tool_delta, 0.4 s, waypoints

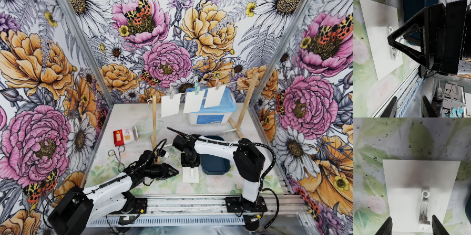R 73 835 349, -1 100 -2, 100 1 1, 45. L -7 786 287, 90 43 7, 44 -89 -9, 30. Camera 882, 0 76 65, 100 0 0

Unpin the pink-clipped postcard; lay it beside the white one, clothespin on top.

R533393372528526462501 L530505448509533533501
